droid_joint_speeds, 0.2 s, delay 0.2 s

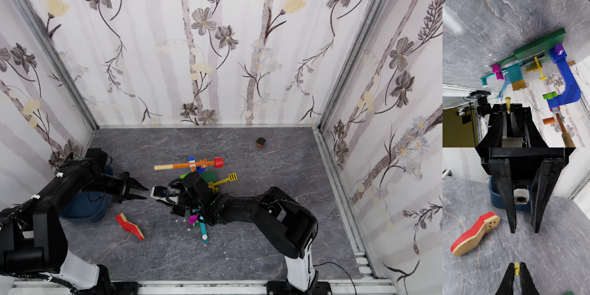R joints 53 109 60 26 -22 -26, 271 147 138, 22 90 -38, 96 -12 27, 5. L joints 6 89 62 -60 50 -73, 285 209 154, 10 -75 -65, 95 -11 28, 20. Camera -128 -65 903, 64 0 -77, 0 -100 0

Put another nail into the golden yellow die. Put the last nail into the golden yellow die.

[-0.04, -0.61, -0.17, -0.76, 0.21, 0.23, 1.00, -0.07, -0.09, 0.16, -0.29, -0.22, 0.56, 0.77]
